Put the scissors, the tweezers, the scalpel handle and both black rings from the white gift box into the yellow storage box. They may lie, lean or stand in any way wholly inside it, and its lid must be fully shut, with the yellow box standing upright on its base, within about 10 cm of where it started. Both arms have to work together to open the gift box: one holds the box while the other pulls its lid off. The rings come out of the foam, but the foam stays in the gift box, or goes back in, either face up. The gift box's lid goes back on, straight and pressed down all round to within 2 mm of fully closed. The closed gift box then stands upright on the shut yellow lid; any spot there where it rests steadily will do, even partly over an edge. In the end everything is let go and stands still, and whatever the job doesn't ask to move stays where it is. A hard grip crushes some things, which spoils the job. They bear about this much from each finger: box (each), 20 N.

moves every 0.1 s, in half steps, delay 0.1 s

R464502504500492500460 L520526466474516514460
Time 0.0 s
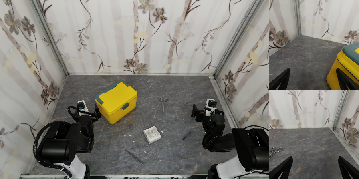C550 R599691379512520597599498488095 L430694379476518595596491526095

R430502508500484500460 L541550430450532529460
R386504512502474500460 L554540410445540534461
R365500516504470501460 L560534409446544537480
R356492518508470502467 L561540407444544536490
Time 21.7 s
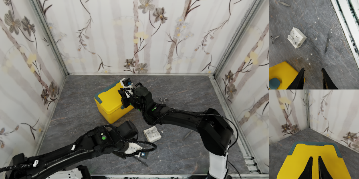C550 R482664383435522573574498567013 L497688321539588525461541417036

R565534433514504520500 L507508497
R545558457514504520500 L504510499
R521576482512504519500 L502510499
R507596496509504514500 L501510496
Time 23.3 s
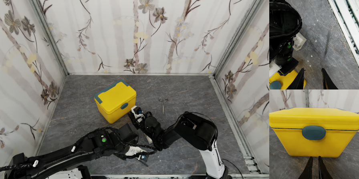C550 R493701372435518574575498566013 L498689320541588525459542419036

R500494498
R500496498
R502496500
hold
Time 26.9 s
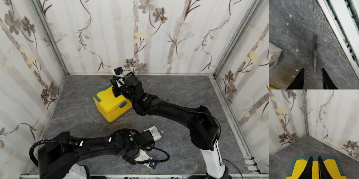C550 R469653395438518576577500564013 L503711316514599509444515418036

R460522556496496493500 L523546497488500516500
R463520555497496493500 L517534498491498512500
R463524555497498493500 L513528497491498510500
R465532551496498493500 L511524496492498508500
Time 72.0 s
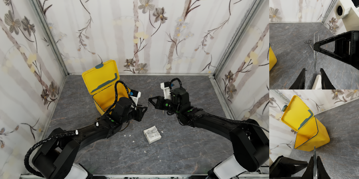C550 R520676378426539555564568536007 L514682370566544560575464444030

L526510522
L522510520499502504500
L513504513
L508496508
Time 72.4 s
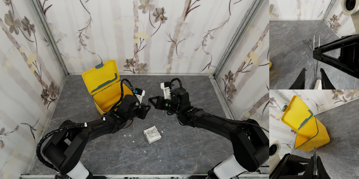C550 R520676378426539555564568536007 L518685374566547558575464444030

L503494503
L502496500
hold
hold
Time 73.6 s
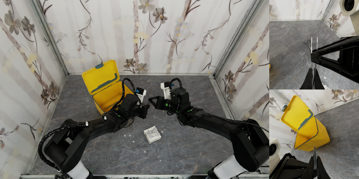C550 R520676378426539555564568536007 L520684374567547558574465443005

hold
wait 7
R500500500500500500516
R500500500500500500516
R500500500500500500513
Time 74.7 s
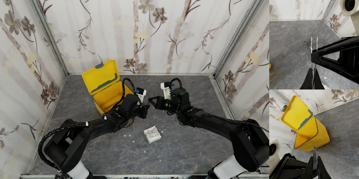C550 R520676378427539555564568536016 L519684374566547559575466444005

hold
L503500495
L503500495
R527488480501498496500 L503500495
R553476457503496495500 L503500497
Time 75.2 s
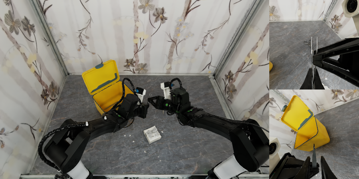C550 R520676377427540555564568536022 L519684375565547560576466444005

R593466462525502489500 L503500495
R621474481543506483500 L503500497
R638506516556516472500 L468500472498506510496
R642524541566522464500 L432500447497508522496
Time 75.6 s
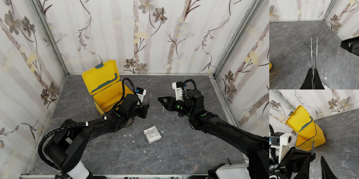C550 R536668374431534564568561541023 L519684374565547559575466444005

R643528546570526457500 L396502472503508548496
R646520542573530451500 L372506511511504568496
R648514535570532448500 L366520547511504583496
R651516531566534446500 L364524556508506590496
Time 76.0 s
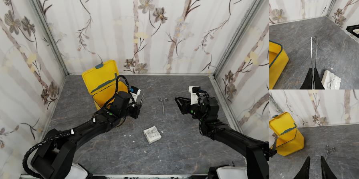C550 R561675380449526582584534542023 L505680373557556560579482441005

R641518521555534447500 L360522556503510591496
R629518512547532449500 L355528550497510594496
R598522500529526462500 L351530541488514594496
R577532497517522473500 L352526537485516591496
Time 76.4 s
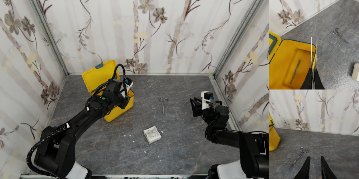C550 R585682384470517594595506529023 L485677386534570563579516441005

R544522496508512483500 L361520531481516582496
R523516497504508491500 L371516525479516573496
R509506496504504493500 L398510521483508554496
R505508495503502495500 L421506521487502538496
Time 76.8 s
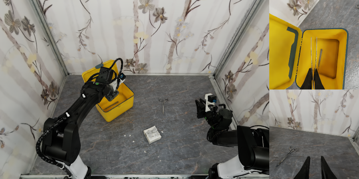C550 R591684384477514596597498523023 L465675395510579560566540436005

R505512495 L451510507490500526496
R505514495 L469514499492500517496
R505514495 L481516492491500512496
R505510497 L485516492492500508496
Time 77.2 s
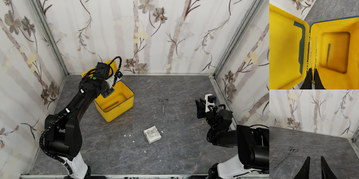C550 R592684384478514597597496523023 L459674398503581559561545435005

R504504499 L485514494492498508496
L486514497494498507496
L488512497495498505496
L490508498
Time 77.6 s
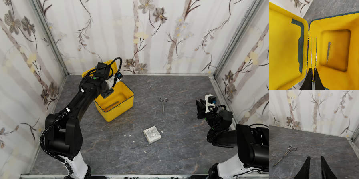C550 R592685383478514597597495522023 L458675397501582557560545434005

L494504499
hold
hold
hold
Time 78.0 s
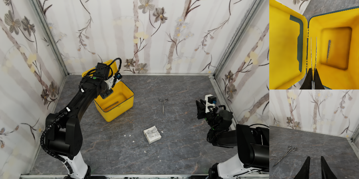C550 R592685383478514597597495522023 L457676397499583556559545433005

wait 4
L502530499492500498496
L505560495482500498496
L505588495474500498496
L504602493470498497496
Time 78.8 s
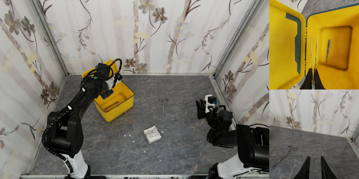C550 R592685383478514597597495522023 L457680397499585552559543432005

L504602491470498497496
L504598491472498498496
L505596489472498498496
L504594491473496500496
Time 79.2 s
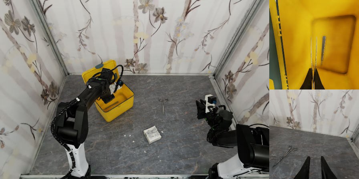C550 R592685383478514597597495522023 L457697397497592539559533426005

L504584491476496498496
L504574491480496499496
L503562488482498500496
L503558488484498498496
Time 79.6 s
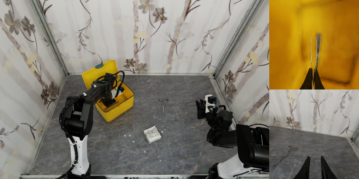C550 R592685383478514597597495522023 L457711396495596527559525423005

L502538490488498497496
L504520491493498496496
L504506493
L503502495
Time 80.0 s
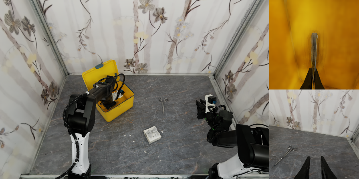C550 R592685383478514597597495522023 L457716395494597522558522422005

L504502493
L503502495
L503502495
L503502495
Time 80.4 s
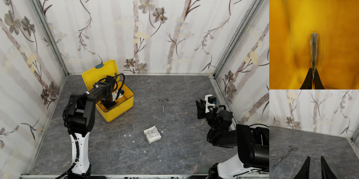C550 R592685383478514597597495522023 L457716395495597522559521422005

L501502494
L501502494
L499502496
L499502496
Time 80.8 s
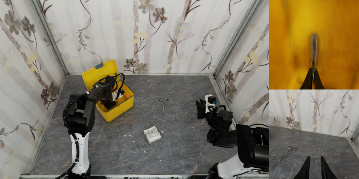C550 R592685383478514597597495522023 L457716395496598522560520422005

hold
L499502498500500502532
L499500498500500502532
L499502498500500502522
hold
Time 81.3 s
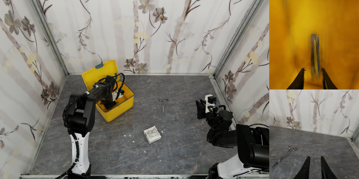C550 R592685383478514597597495522023 L457716395496598522560520422035

hold
hold
hold
L500462500508500500500
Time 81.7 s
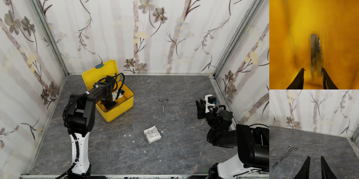C550 R592685383478514597597495522023 L457717395496598522560520422036

L503424503517500496500
L503378505530500495500
L504340509541502493500
L503328507545500492500
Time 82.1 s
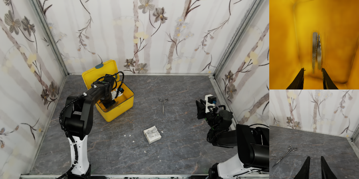C550 R592685383478514597597495522023 L457708395497596528560524424036

L501334504543498492500
L527358500536484488500
L555376503529470482500
L604404514522460476500
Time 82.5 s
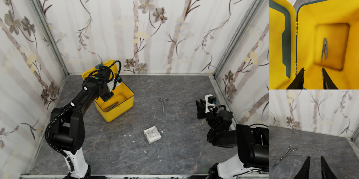C550 R592685383478514597597495522023 L458684395500588547565536433036

L644420523521454470500
L661464523516452467500
L658512518510452467500
L647552512505454468500
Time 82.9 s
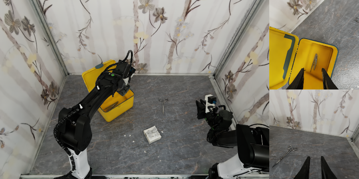C550 R592685383478514597597495522023 L483673397504583556579532447036

L643560513510454467500
L645556513514456464500
L649552514519456463500
L650552510519458463500
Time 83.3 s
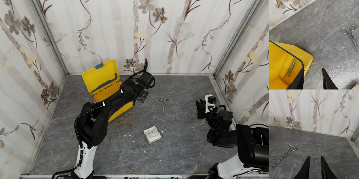C550 R592685383478514597597495522023 L507688394503584554590521461036

L649554506519460463500
L644556499516464465500
L639558493516466465500
L616544496515476473500
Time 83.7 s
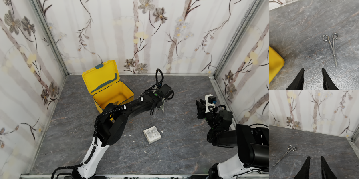C550 R592685383478514597597495522023 L531702390506582558597510476036

L595532500515484481500
L555506509513490487500
L529490517512492491500
L510482521512492494500
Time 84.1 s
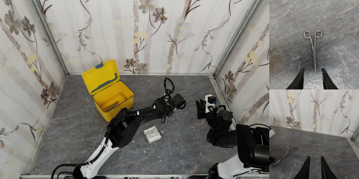C550 R592685383478514597597495522023 L545710386509580559598503481036

L505482522511494496500
L506484520511496496500
L506488518509496498500
L505490515507496497500
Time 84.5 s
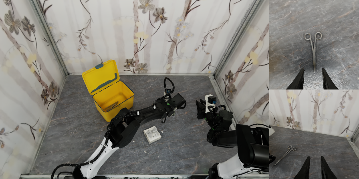C550 R592685383478514597597495522023 L545709387509578561598502483036

L504494511
L499502504
L498504501
hold
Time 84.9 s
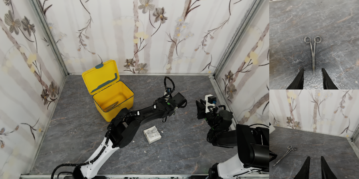C550 R592685383478514597597495522023 L546708389509576564599501484036

hold
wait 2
L502522517500498500500
L504544536500496502500
L504558544500494502500
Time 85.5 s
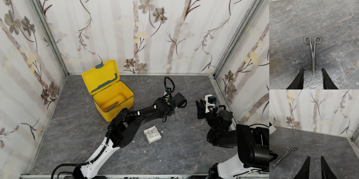C550 R592685383478514597597495522023 L547709390509576564599501485036

L500562545500494502500
L499546533
L504528528502498499500
L508512520
